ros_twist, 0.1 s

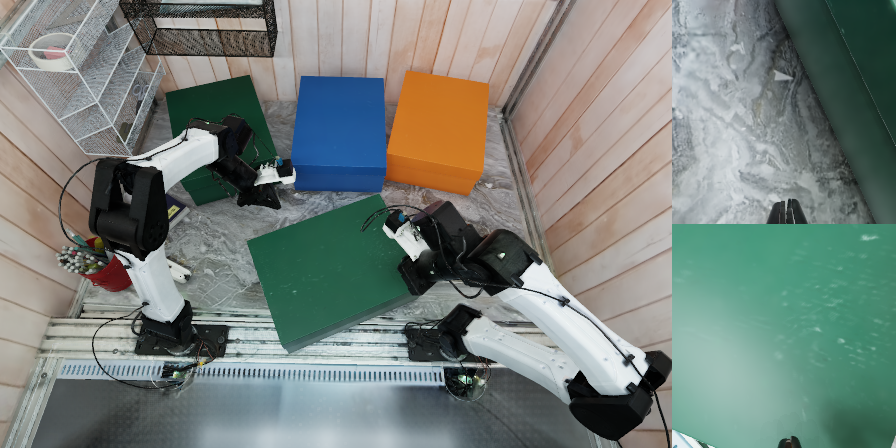R 114 -174 167, 27 40 -88, 66 -74 -13, 0. L 308 111 95, -16 -60 -78, -98 0 20, 0. Camera -174 -43 860, 49 1 -87, 2 -100 0

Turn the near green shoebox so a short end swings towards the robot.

right_twist: {linear: {x: -0.015, y: -0.013, z: 0.002}, angular: {x: 0.02, y: -0.02, z: -0.01}}
right_gripper: {position: 0.000}
left_twist: {linear: {x: -0.015, y: 0.004, z: -0.012}, angular: {x: 0.00, y: 0.03, z: -0.01}}
left_gripper: {position: 0.000}
